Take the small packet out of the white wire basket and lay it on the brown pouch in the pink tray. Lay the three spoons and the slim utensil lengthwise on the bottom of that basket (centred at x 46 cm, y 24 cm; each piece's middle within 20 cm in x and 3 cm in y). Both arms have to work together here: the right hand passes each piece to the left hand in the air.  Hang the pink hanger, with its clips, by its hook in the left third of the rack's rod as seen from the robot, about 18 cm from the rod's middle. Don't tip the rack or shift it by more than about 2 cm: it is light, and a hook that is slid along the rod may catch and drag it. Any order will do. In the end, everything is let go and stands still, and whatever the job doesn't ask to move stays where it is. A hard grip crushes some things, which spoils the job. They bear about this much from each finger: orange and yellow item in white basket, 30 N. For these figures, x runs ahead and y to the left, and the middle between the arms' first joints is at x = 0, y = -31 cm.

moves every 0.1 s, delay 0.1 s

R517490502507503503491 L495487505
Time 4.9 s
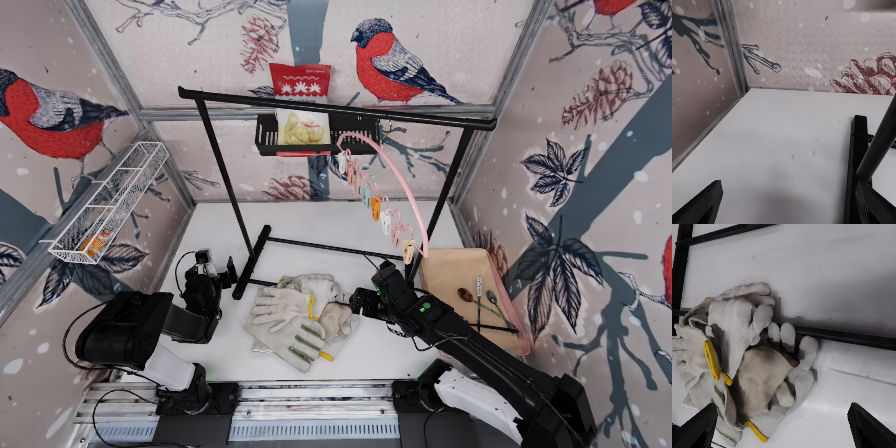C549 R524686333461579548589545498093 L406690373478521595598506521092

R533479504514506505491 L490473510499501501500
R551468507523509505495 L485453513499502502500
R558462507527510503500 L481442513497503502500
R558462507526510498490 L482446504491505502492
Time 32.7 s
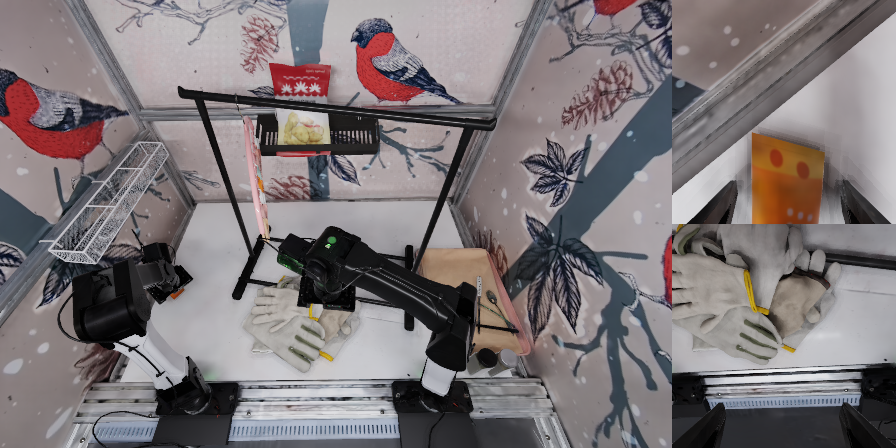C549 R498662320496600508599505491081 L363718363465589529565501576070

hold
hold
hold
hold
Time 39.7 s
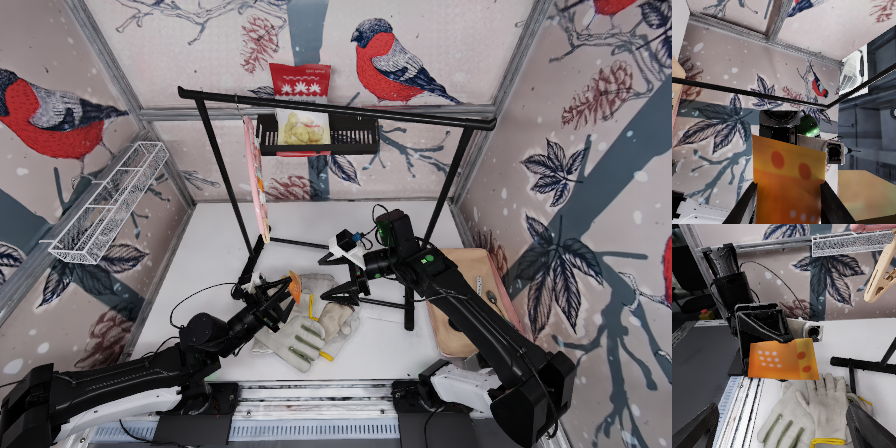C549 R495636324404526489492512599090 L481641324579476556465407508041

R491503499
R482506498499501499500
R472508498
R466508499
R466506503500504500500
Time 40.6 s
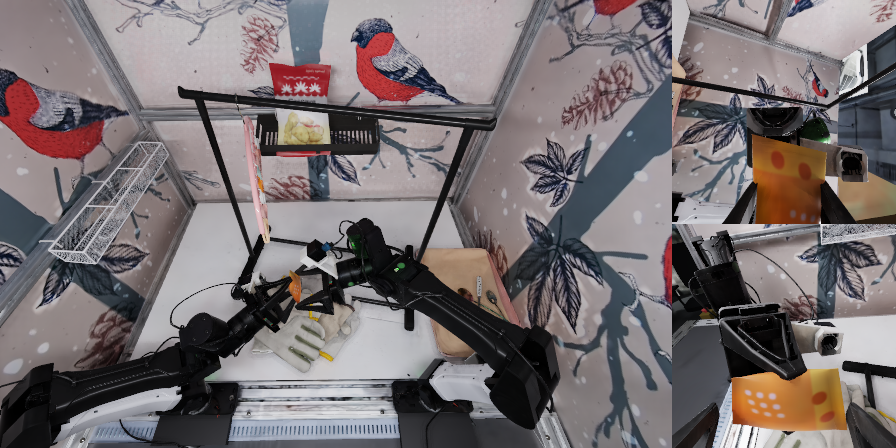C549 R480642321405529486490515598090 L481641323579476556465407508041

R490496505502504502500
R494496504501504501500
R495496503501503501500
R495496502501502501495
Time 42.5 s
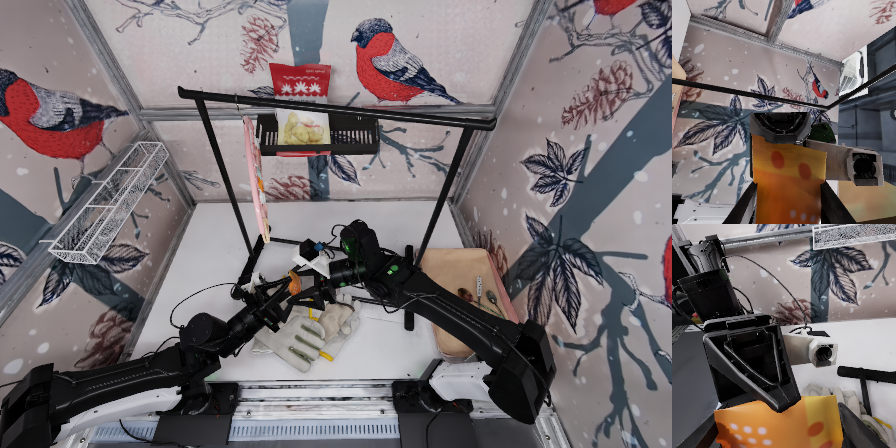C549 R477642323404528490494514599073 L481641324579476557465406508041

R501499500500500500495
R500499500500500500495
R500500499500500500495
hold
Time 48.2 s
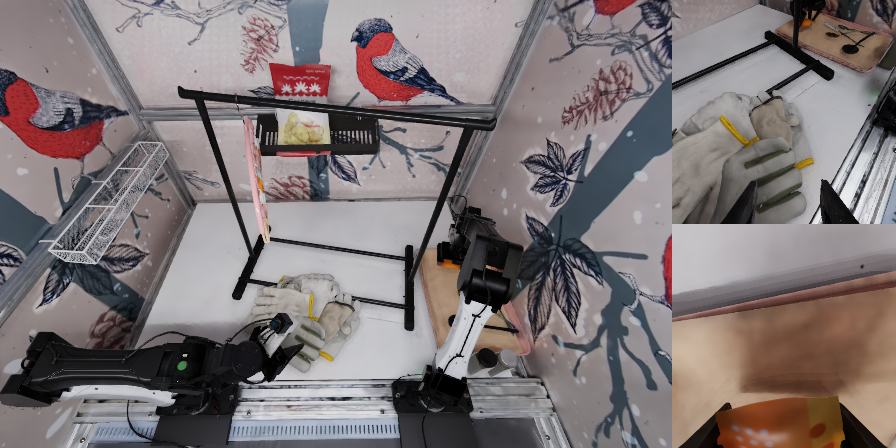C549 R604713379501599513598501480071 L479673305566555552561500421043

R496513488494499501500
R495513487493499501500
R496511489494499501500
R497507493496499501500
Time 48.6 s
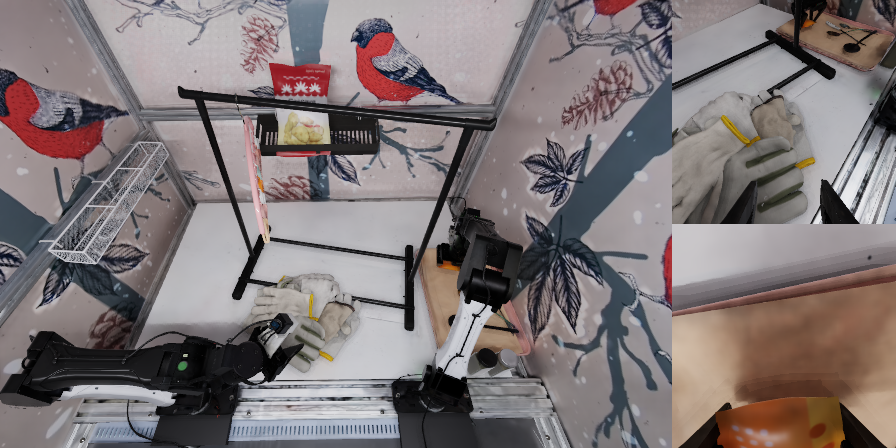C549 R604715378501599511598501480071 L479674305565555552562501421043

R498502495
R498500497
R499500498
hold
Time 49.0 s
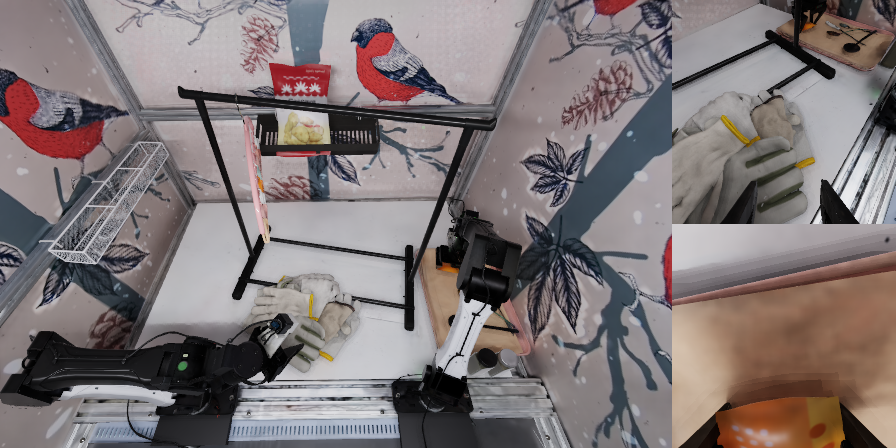C549 R603716377500600509598501480071 L479674305565555552562501421043

R500499499499500500518
R499499499500500500518
R500495499500500500511
R502492499
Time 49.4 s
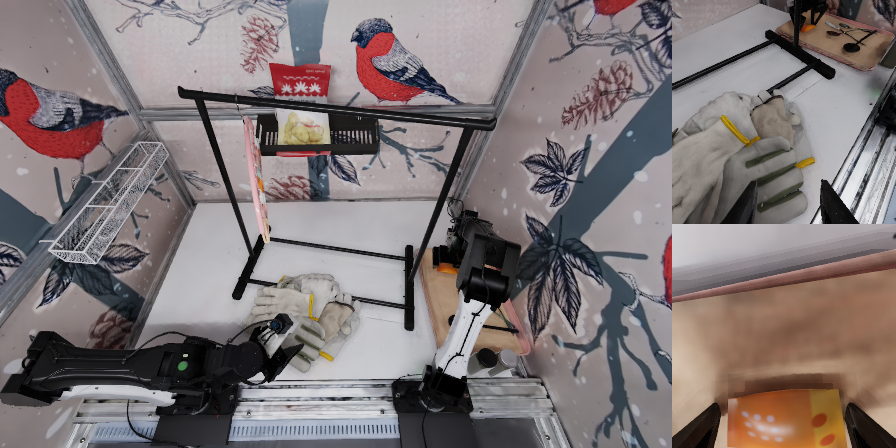C549 R603716377500600508598501481088 L479674305565555552562501421043

R503480494500499500500
R504469490500497499500
R507458475501489499487
R512448464503483498487
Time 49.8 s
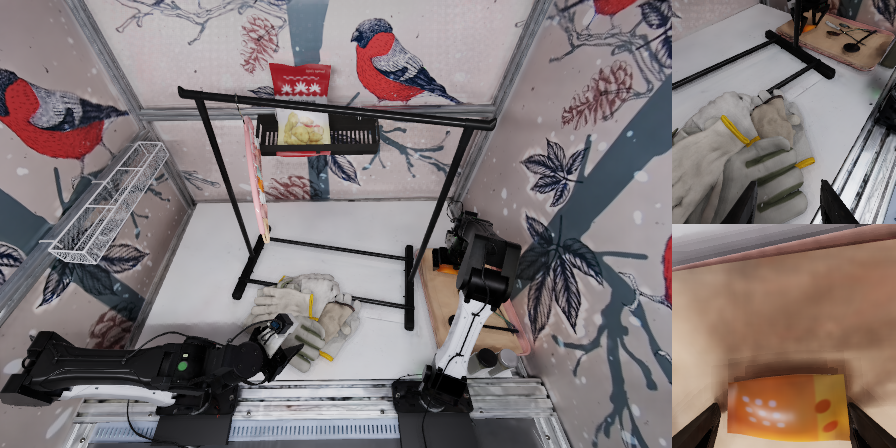C549 R602715374499600504599501484086 L479674305565555552562501421043

R516449445503474498473
R517457432500468499480
R514467427499463500471
R512472428498460500481
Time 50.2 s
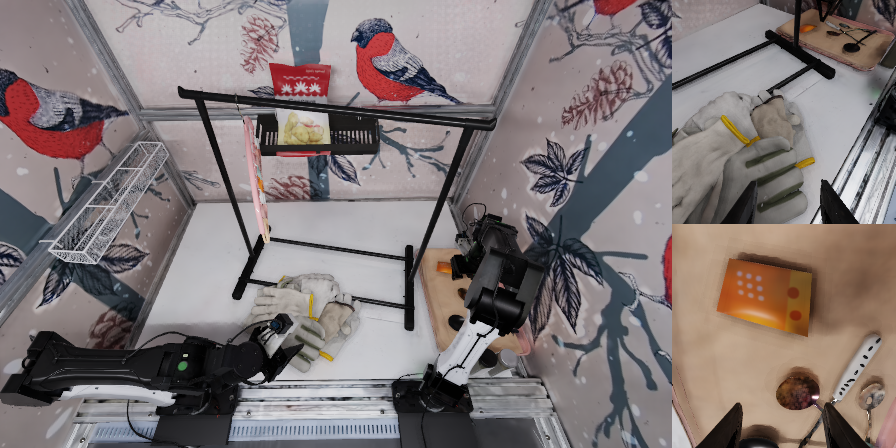C549 R607701356500600505600500505053 L479674305565555552562501421043

R508476439499462500481
R504478449500466501491
R500485470501475501495
R498491485501484501500
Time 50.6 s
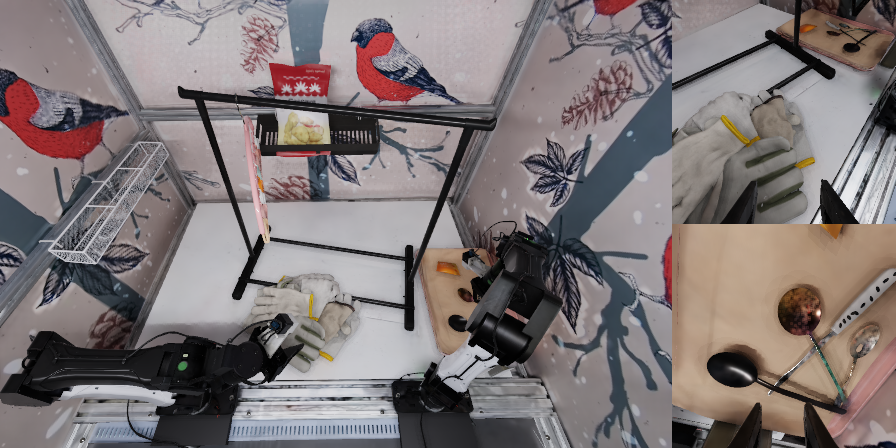C549 R611694337499600502594501535030 L479674305565555552562501421043

R497494496501491501500
R497495498502495501500
R497495499502498500500
R497495499
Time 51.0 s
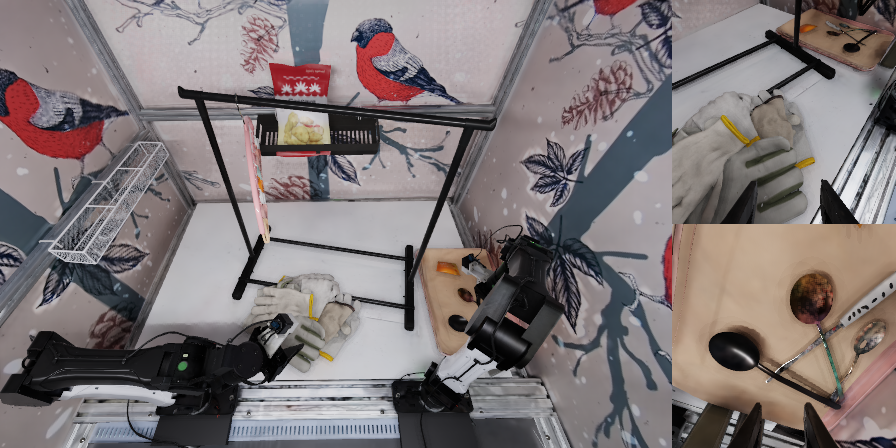C549 R611694334498600501590501544030 L479674305565555552562501421043

R497496500
R498496500
R498498501
R498500501
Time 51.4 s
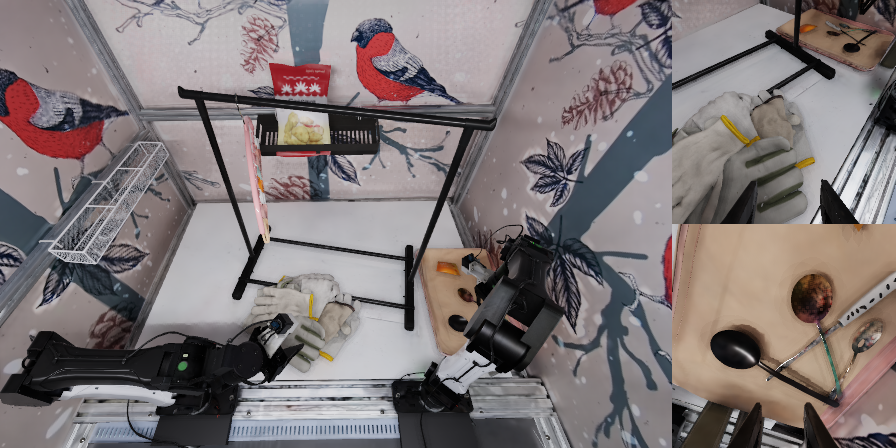C549 R611692334499600502589500545030 L479674305565555552562501421043

hold
hold
hold
hold
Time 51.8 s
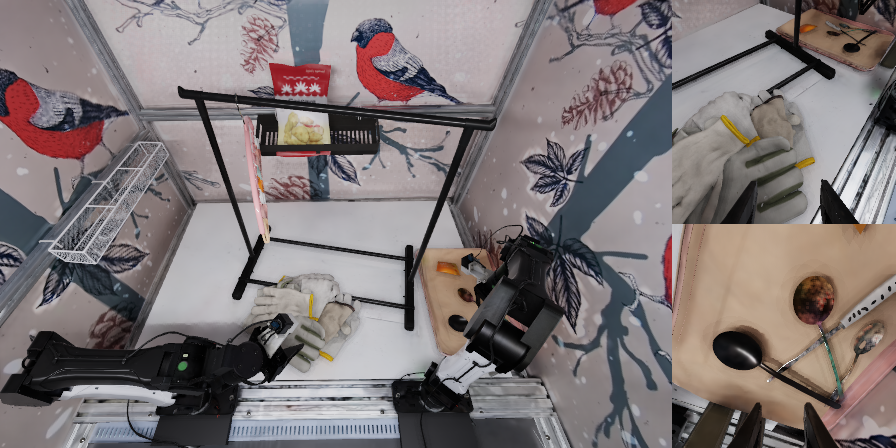C549 R610693334498600503589501545030 L479674305565555552562501421043

hold
R504508497498491498500
R508516493495481495500
R513525489492470492500
R519531487491463489500
R524534486490458487500
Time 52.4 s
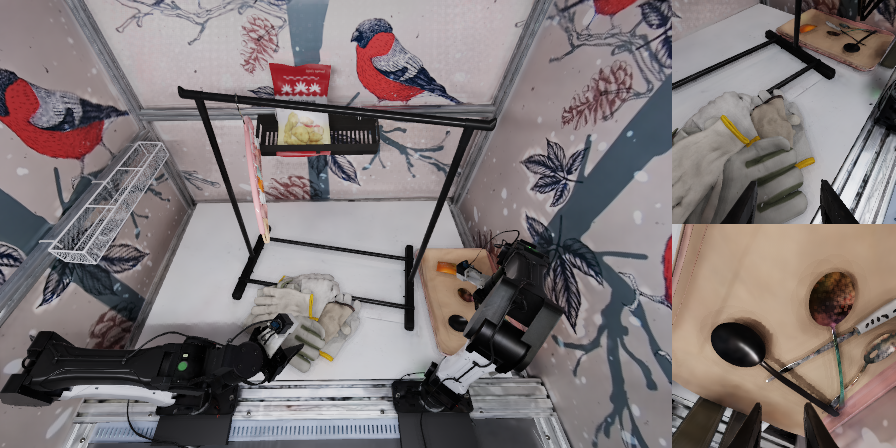C549 R610696332498600500583502556030 L479674305565555552562501421043

R527536486489456486500
R528534488489458486500
R528533490490460487500
R525529494492470489500
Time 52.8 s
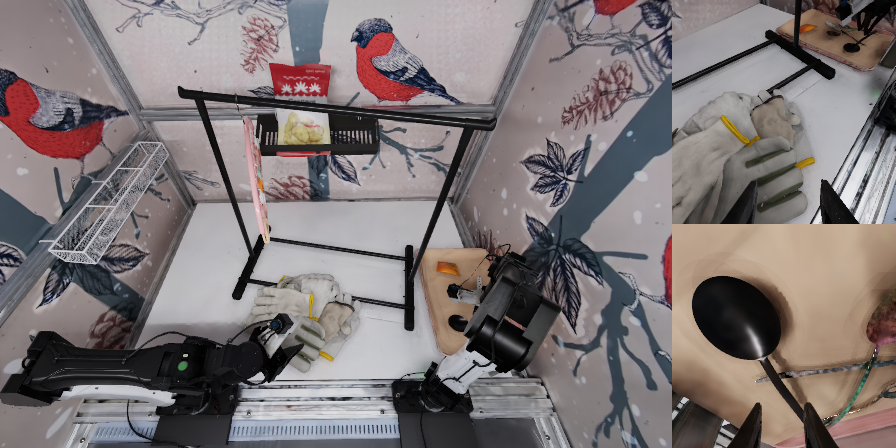C549 R613708326510599492551502586030 L479674305565555552562501421043

R522524497494478490500
R518517500496486492500
R515512500497492494500
R512508499497495495500
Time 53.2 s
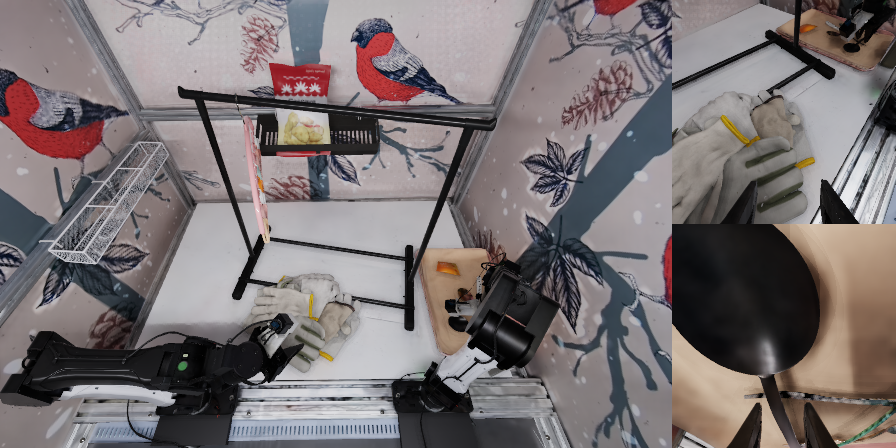C549 R615714325517598491532503595030 L479674305565555552562501421043

R509506498497498496500
R507506496496499497500
R507505496496499498500
R506505495496499498500
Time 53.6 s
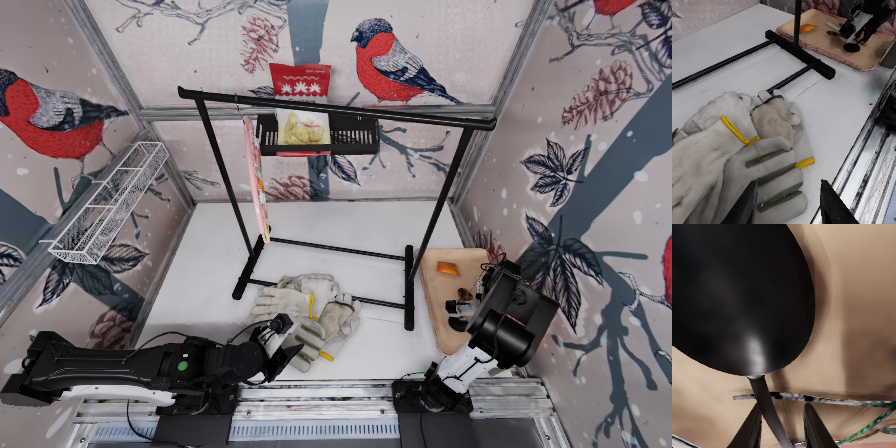C549 R617715326519598493529502596030 L479674305565555552562501421043

R506505495496499498500
R505503496497500498469
R504502497498500499469
R502501499499500499488
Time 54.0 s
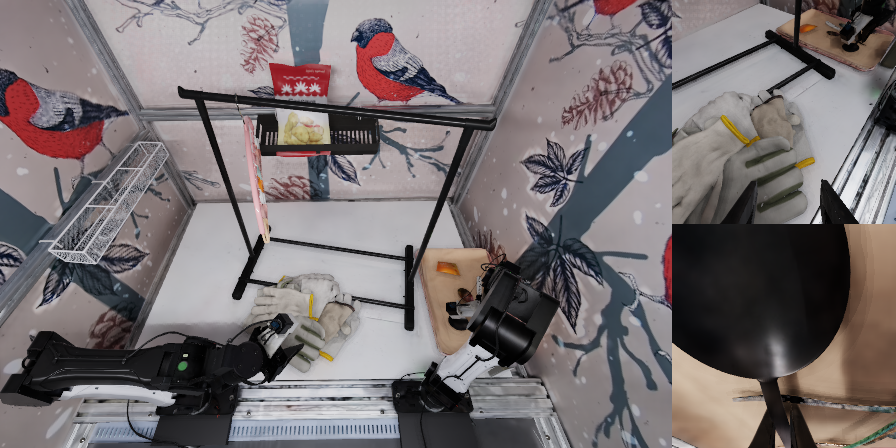C549 R618716325520597490528504596012 L479674305565555552562501421043

R500501499499500500491
R500501499499500500491
R500501499500500501491
hold
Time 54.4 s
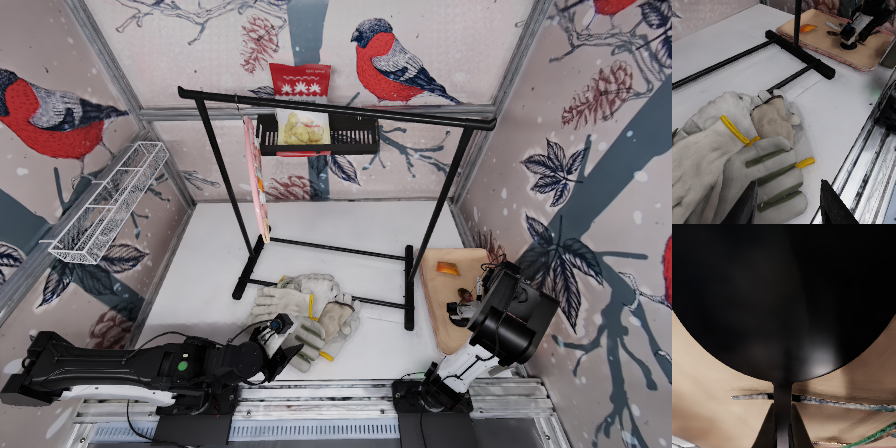C549 R618716325521597490528504596009 L479674305565555552562501421043

hold
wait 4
R497493500
R496485500
R491473500
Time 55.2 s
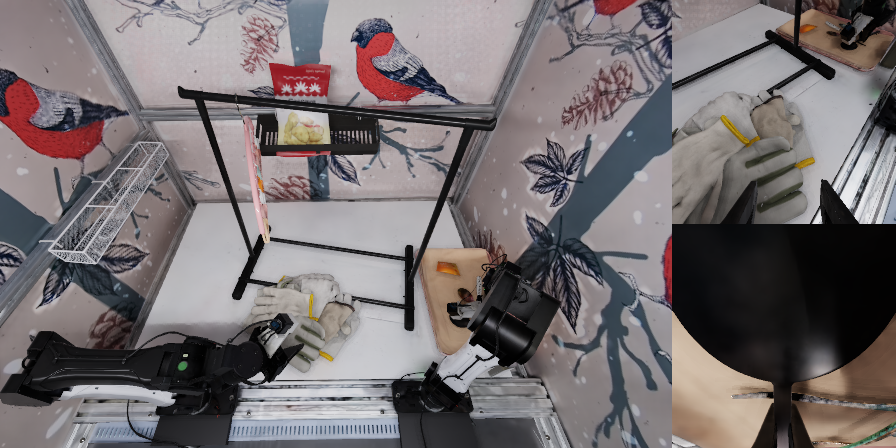C549 R619716325521597489528505596009 L479674305565555552562501421043

R488462501
R479450505504503498491
R469444507507505498491
R452447509511512501491
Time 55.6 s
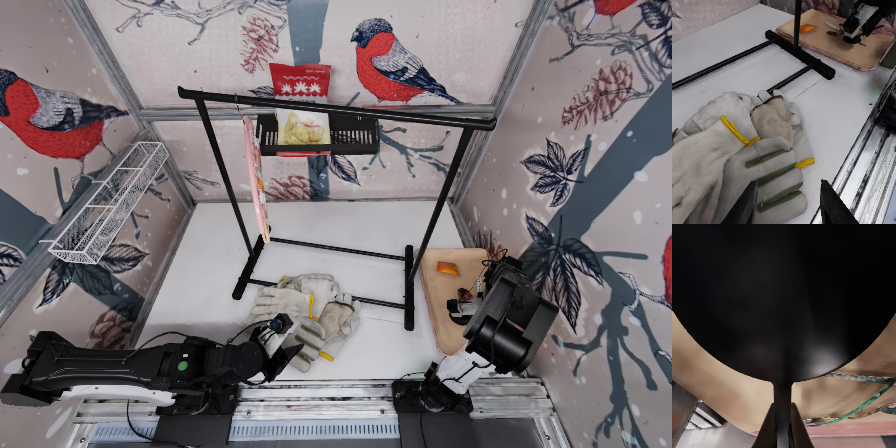C549 R615707325520597489528505596009 L479674305565555552562501421043

R441452510514519504491
R430459509516528508491
R424463507518535511491
R423469501516541514491
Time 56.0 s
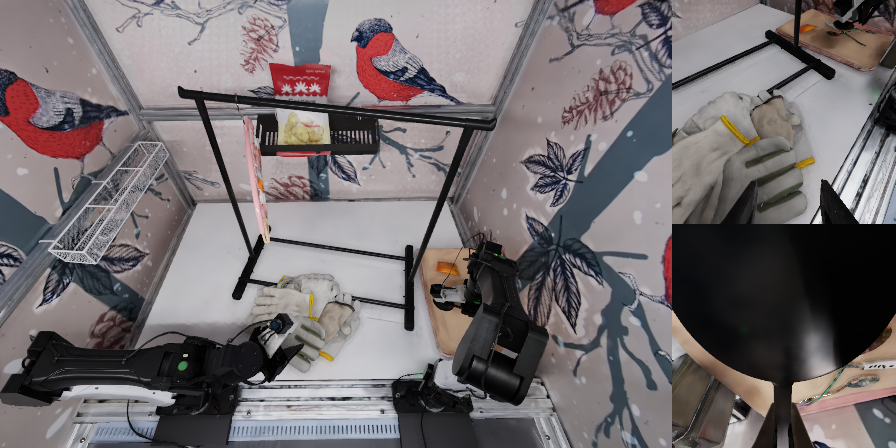C549 R598694329518598498540494591009 L479674305565555552562501421043

R425472497514546515491
R430478493509549516491
R433481491505551516491
R438484491501553515491
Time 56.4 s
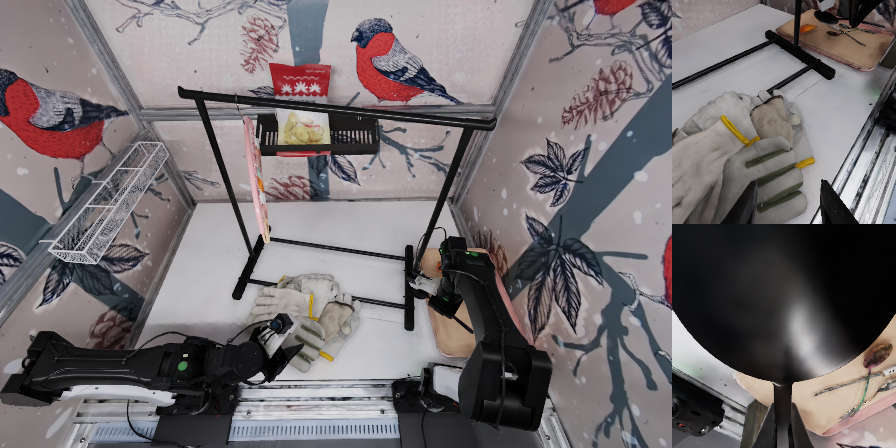C549 R575689328508600503570492571009 L479674305565555552562501421043

R441485492498554513491
R442486495496554512491
R442488497493553510491
R441489499491552509491
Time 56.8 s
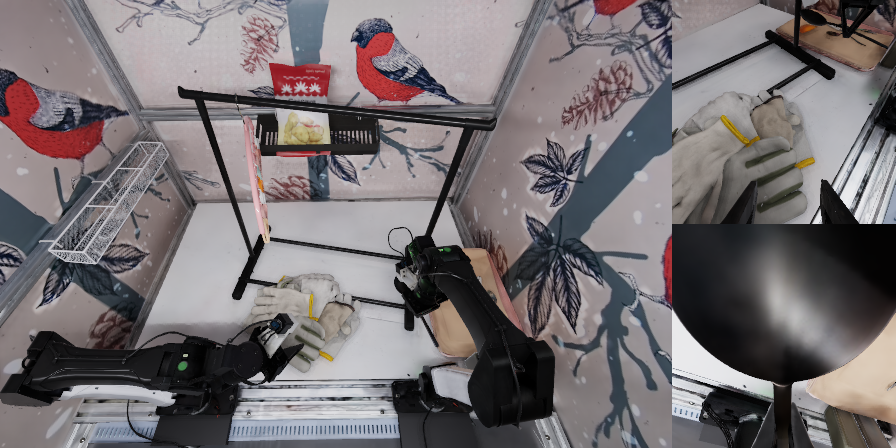C549 R557687325499600496594502534009 L479674305565555552562501421043

R440489500489552508491
R439489502489552507491
R437488502488552506491
R436487502488551505491
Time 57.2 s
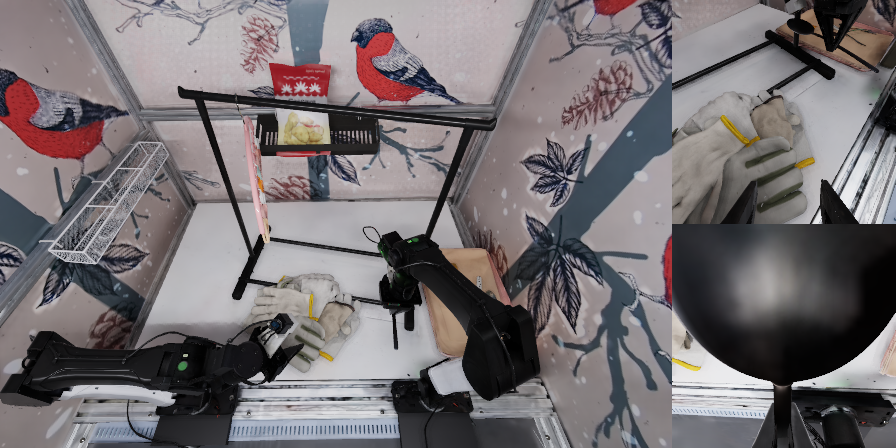C549 R540686325491599486599507490009 L479674305565555552562501421043

R435487502488551505491
R436486501488549504491 L507504506
R436486501488548504491 L514509511
R443486501490542504491 L523514517
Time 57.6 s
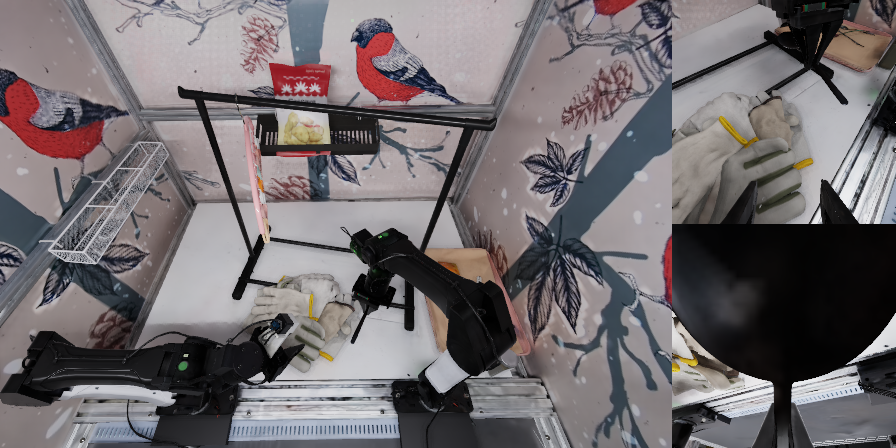C549 R524686326484596478588504452009 L480673305566555551561500421043

R450486500491537504491 L527519522
R467487500494526504491 L529519523
R478488501498516504491 L529517523501502499500
R487489502500509503491 L526509519502503497500
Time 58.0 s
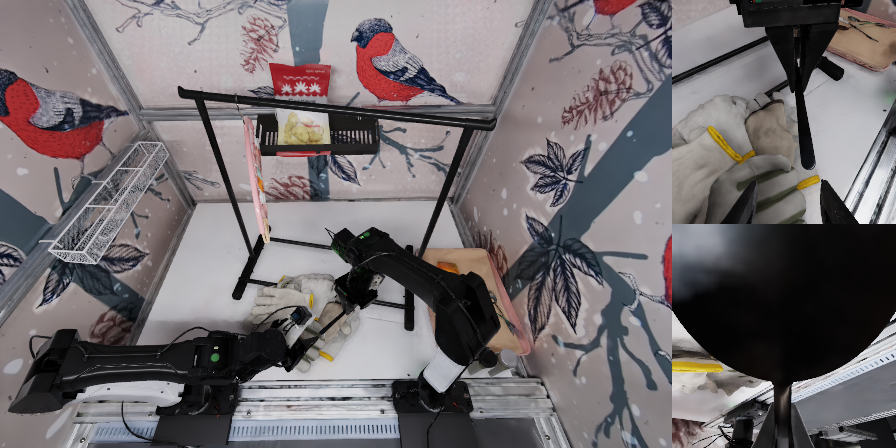C549 R510685325476594475565497424009 L488681312563558552563501422043

R490489502501505503491 L523505517502503497500
R490489501502503504491 L518499512502503496500
R491490500502502504491 L513496510502502497500
R492491500502501503491 L509493506502501497500
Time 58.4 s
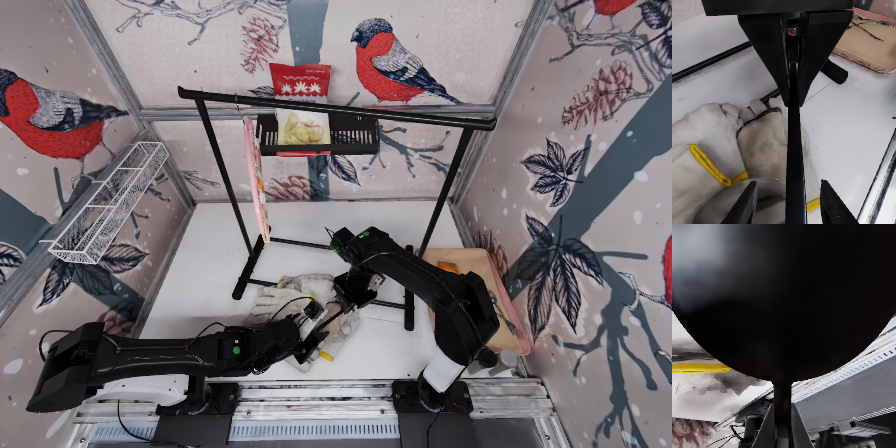C549 R509684326474593475560496420009 L494685316564558551562501421043

R495492501502500503491 L506493505502501498500
R497493502502500502491 L503495505502500498477
R500496501 L502497504501500499477
R500497500 L501498504501500500489
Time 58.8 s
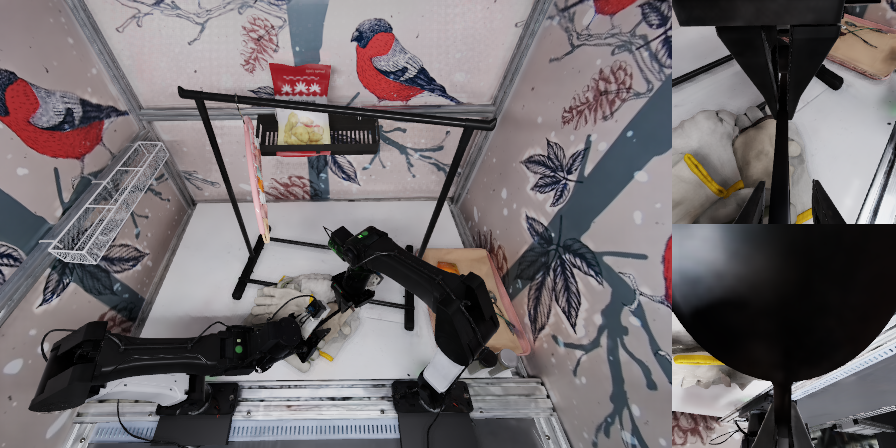C549 R507683326472593476560497420009 L496684317566556550561500421026

R500498500 L500499504
L500499504
L501498503
L501498501501500500479
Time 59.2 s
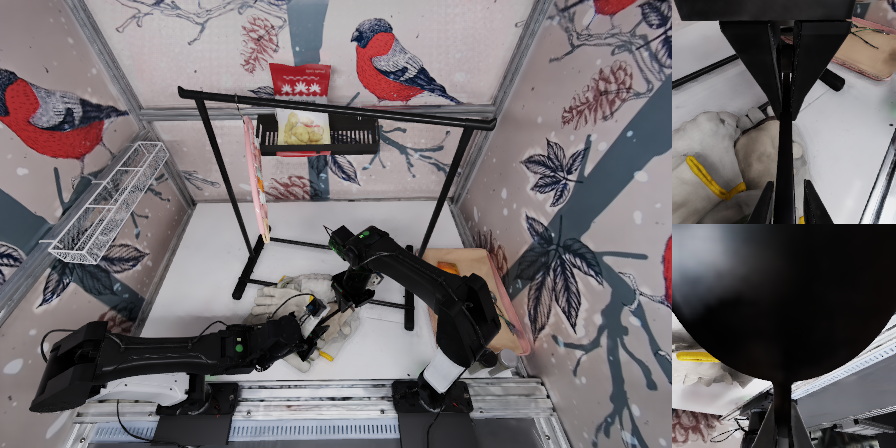C549 R507682326472593477560498420009 L496683318566556551561500421020

L501499500500500500479
L500499500500500500490
L500499499500500500491
L500499499500500500491
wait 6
R500500501501500500521
R501500501501500500521
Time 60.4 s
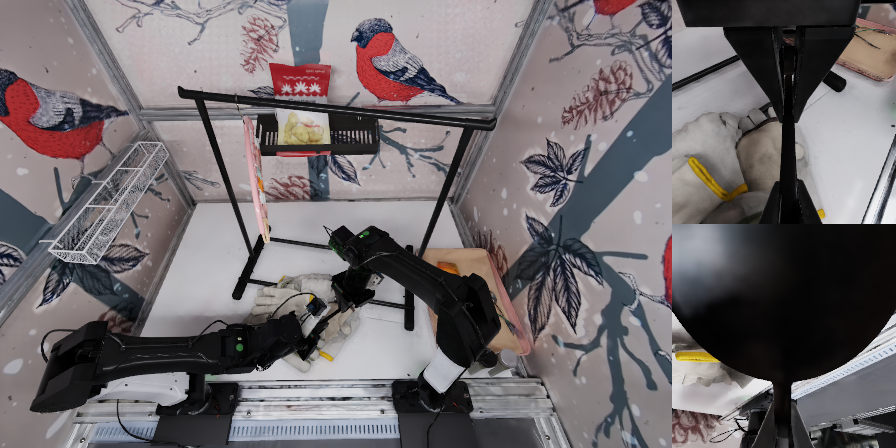C549 R507682326472593477560498420011 L496683318565556551561501421010

R504495503501500500517
R509491503
R521483504501497499500
R534479503501494498500
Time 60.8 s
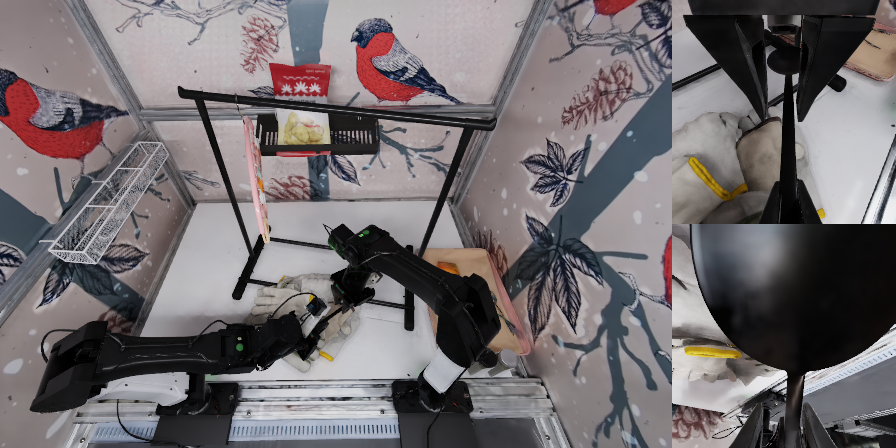C549 R506680327470593479560501420029 L496683318565556551561501421010

R555484496504487497500 L491497499
R570491488507480496500 L482494497
R583502478509472494500 L468485505499497500491
R590512472509466492500 L457482514498495502491
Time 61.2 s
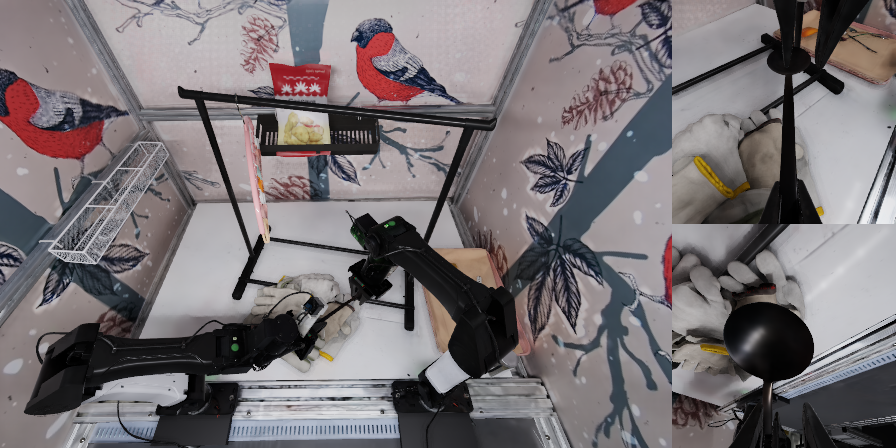C549 R517674330469594484564508424029 L495681318566555551561500421010

R591519472509462490500 L443482525498492506491
R589522475508459490500 L438479528497492508491
R587522481507456491500 L434473524498492509491
R585523486506453491500 L433471519498492510491
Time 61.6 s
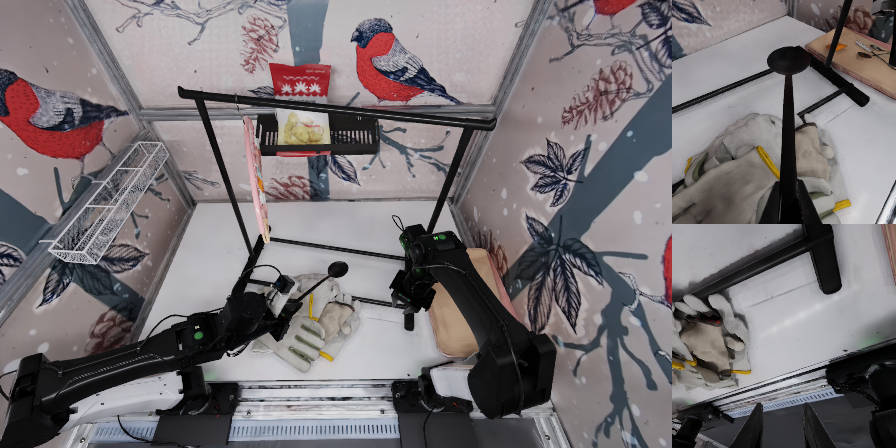C549 R548677323479598492584513447029 L477668328560553560571498430010

R583524495504450492500 L431474512497492512491
R580525503503447493500 L430478508496491513491
R578528515502445495500 L431478504495489513491
R577530523501443496500 L432477501495488512491
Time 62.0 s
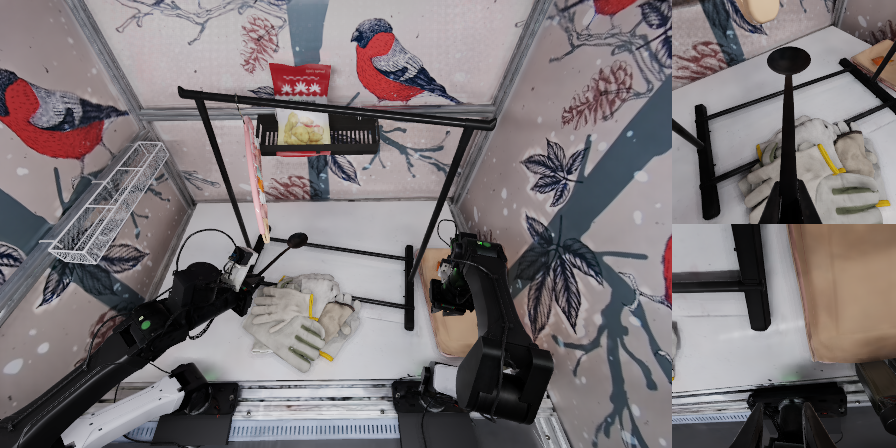C549 R575683323490599494598509482029 L453653337546554571583504444010

R576530530503443497500 L436472500496487510491
R577527536505443497500 L438470501497486508491
R575526534506445497500 L443466503498487506491
R573526531505446497500 L446464507499487504491
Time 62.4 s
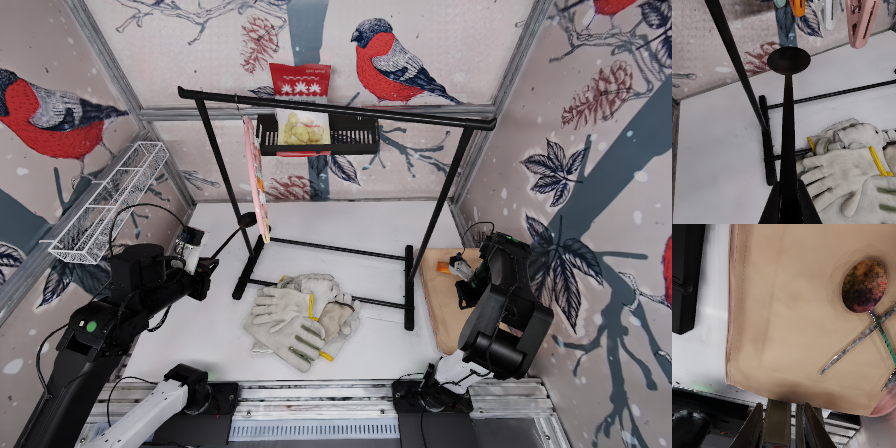C549 R599692332496600493595506529029 L428638340524554581593511465010

R563523523504452497500 L449465513500489503491
R554520517502458497500 L450465516501491502491
R532514507500471498500 L448465519502493502491
R515510501499481500500 L448465521504494502491
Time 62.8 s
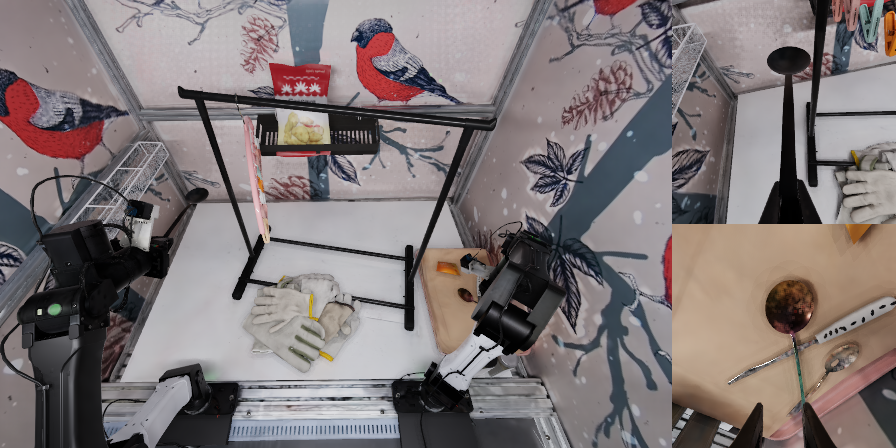C549 R619698341502600499575499566029 L407623345502552586598515488010

R503507496498489501500 L445470522503497502491
R500507494497494502500 L442475523502498501491
R500507493497497502500 L438483524499499501491
R499507493496499502500 L436492525497501500491
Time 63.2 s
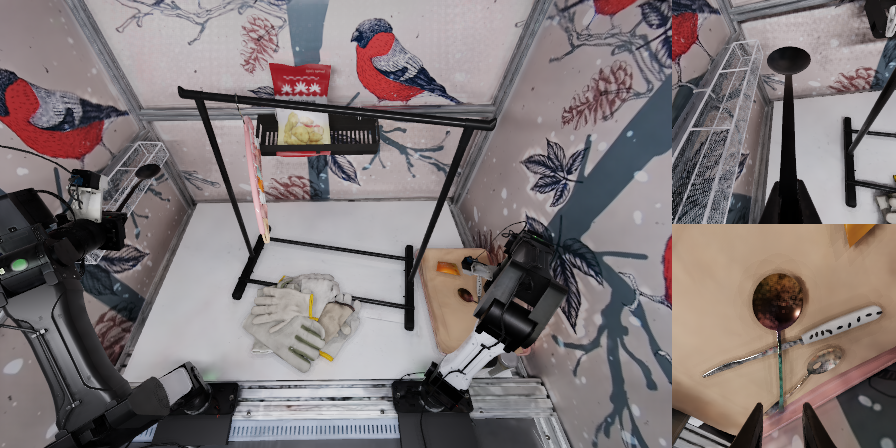C549 R622698342504600500567497574029 L384611353489549586598518502010

R499507493497500502500 L437503522495502500491
R498506494497500502500 L437511521493503499491
R498505494497500502500 L448520517493504497491
R498503495 L457523514493505496491
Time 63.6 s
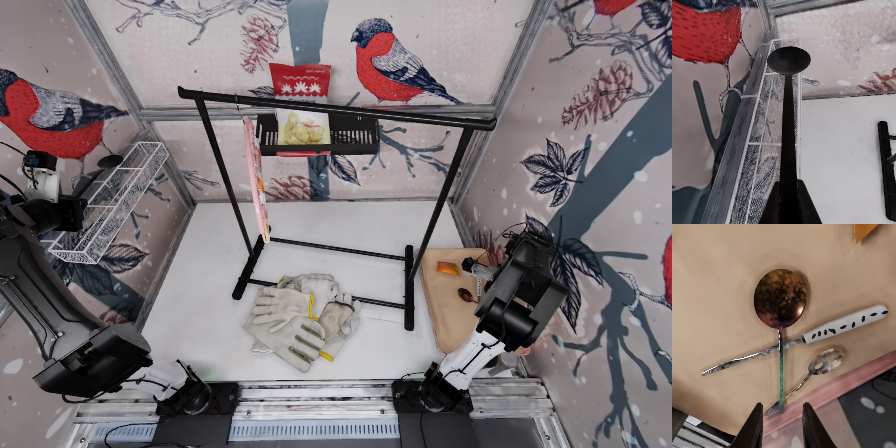C549 R622699342504600499566498575029 L360610361484553584598520506010

R497503496 L479519507495505496491
R497501497 L494510503498505497491
R498501498 L504505500499504498491
R498500499 L505502500500504498491
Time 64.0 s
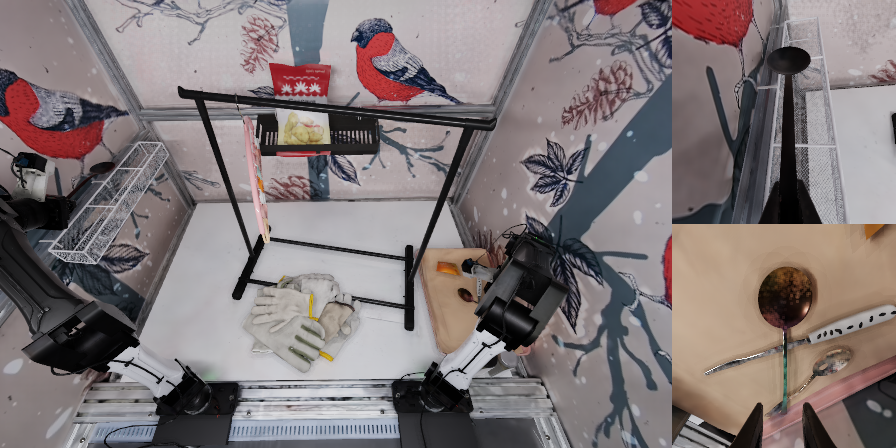C549 R622700341503600498566500575029 L350615363486558581598519503010

L504502500501503498491
L503503501501503498491
L502504501500502497491
L501505500
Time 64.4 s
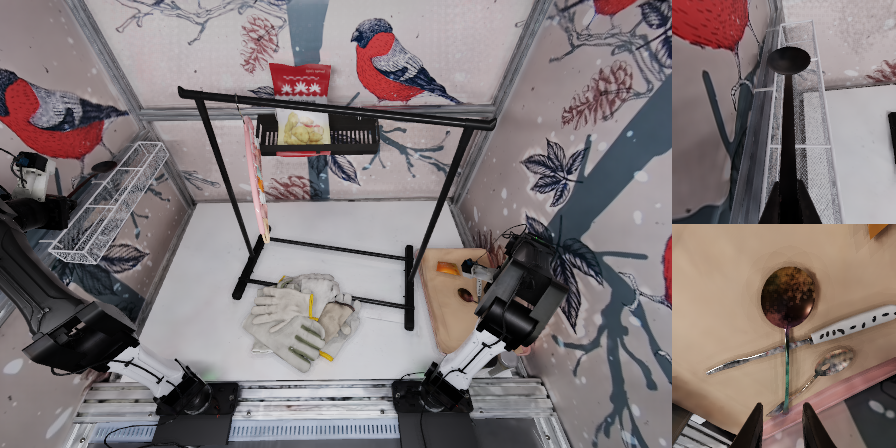C549 R622700340502600497566501575029 L351614363488557581598519501010

L500505500
L499505501
L499504501
L499504501
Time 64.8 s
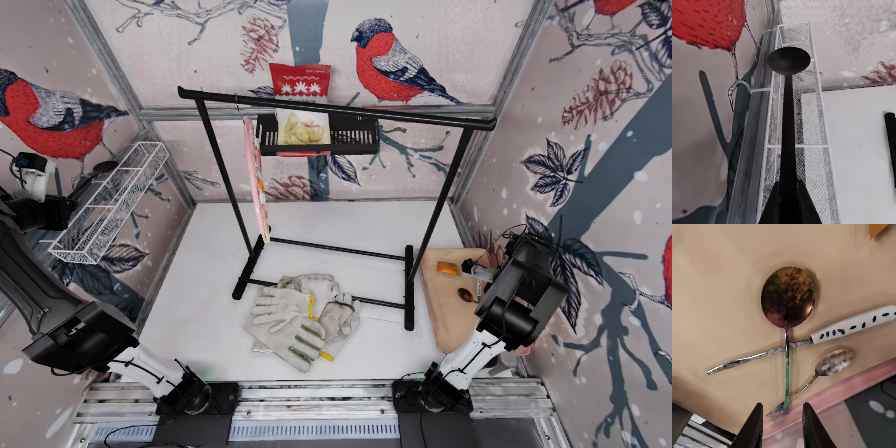C549 R622700340502600497566501575029 L352614363489557581598518501010

L499504501
L499503501
L499503501
hold
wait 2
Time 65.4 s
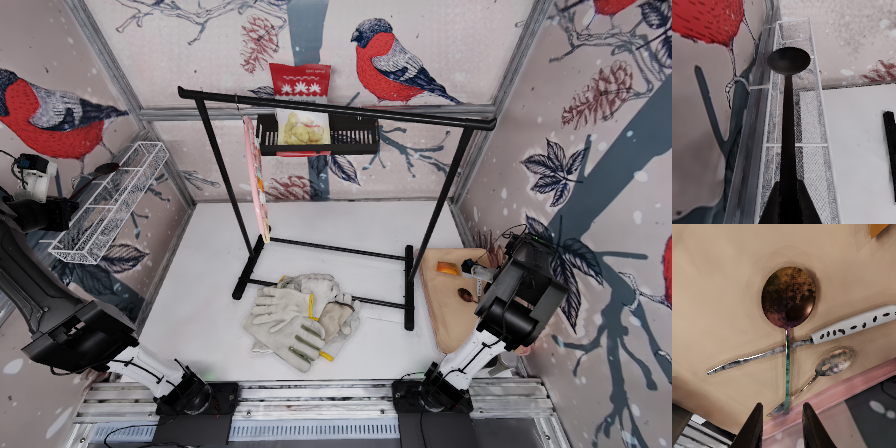C549 R622700340502600497566501575029 L352615363490558581599517500010

hold
R503512499 L499508504496500500491
R506525499 L499518508491500500491
R508536500 L499524514488499500491
R512541502 L500525518486499501491
R513534505503500497500 L500517523490499503491
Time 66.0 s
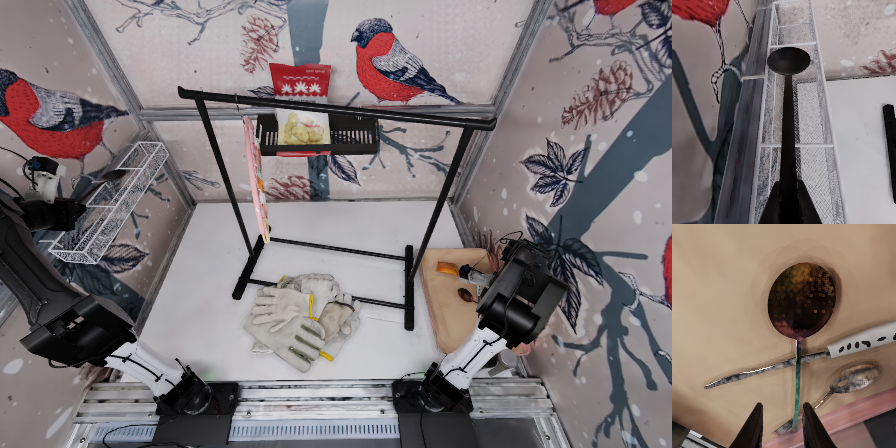C549 R621708338500600494567505574029 L351622367492564576599514498010

R513527507504499496500 L499509525494498504491
R512516509504499496500 L498505528498497504491
R508514505503499497500 L497501531501497503491
R508507505503499497500 L495499534503497503491
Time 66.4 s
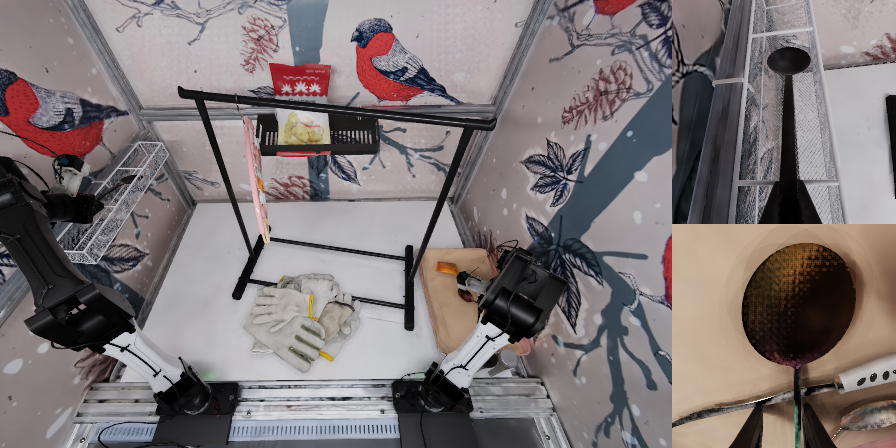C549 R622716338501600495567504574029 L353627374494570571599514495010

R507505504503499498500 L494497536504496504491
R507505504502499498500 L494499535504496504491
R507505504502499498500 L495500534504496504491
R507505504503499498500 L494501530503496503491
